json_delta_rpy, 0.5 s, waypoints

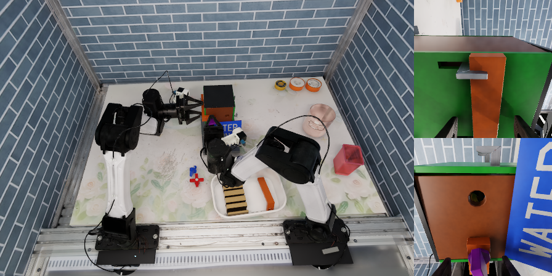R 365 17 149, 100 4 0, 0 0 -100, 49. L 437 59 147, 4 -100 0, 1 0 100, 59. Camera -179 35 836, 57 0 -82, -3 -100 -2

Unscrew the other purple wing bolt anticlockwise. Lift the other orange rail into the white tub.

{"right": {"position": {"x": -1.0, "y": 0.3, "z": -3.0}, "rotation": {"roll": -0.1, "pitch": 0.5, "yaw": 0.1}, "grip": 0.54}, "left": {"position": {"x": 0.7, "y": -0.1, "z": -1.4}, "rotation": {"roll": 0.1, "pitch": -0.1, "yaw": 0.2}}}
